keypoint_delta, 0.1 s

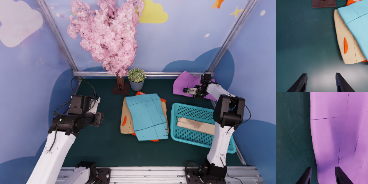R 477 755 595, 9 90 43, 20 -43 88, 43. L -211 581 303, 9 83 55, 99 0 -16, 51. Camera 793, 1 77 63, 100 -1 0

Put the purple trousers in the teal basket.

R501518502499502496501498504 L500500500504500499496500501
